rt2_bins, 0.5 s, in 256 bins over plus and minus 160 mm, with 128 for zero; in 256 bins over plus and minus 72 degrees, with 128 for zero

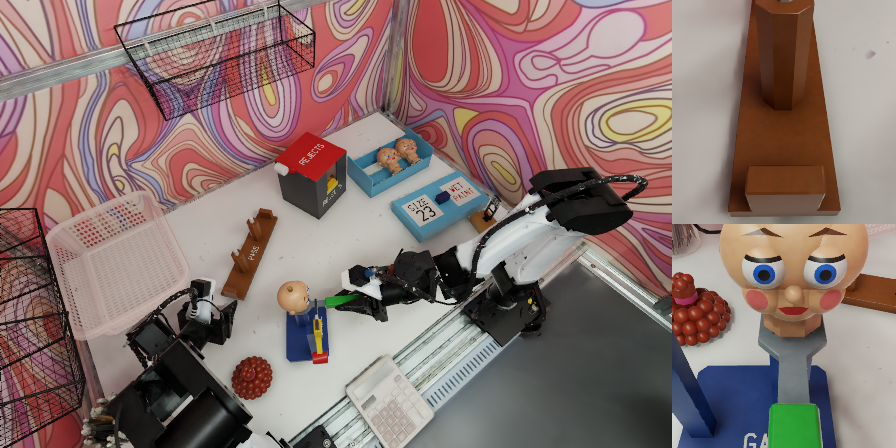R 186 45 111, 49 79 -37, 85 -53 0, 20. L 368 257 51, 57 -68 -46, -76 -65 1, 58. Camera -49 218 805, 48 -33 -81, -59 -81 -1

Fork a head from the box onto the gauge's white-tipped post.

0 128 128 124 126 128 128 101 128 128 128 128 128 128 93
